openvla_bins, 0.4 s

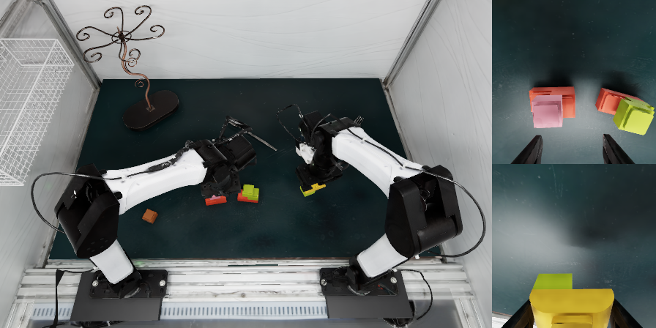R 197 57 845, 1 50 86, 93 -32 18, 63. L -68 69 840, 0 28 96, 99 -16 5, 56. Camera 861, -1 -50 -87

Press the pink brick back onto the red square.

128 128 128 128 128 128 62 151 130 105 216 129 154 193
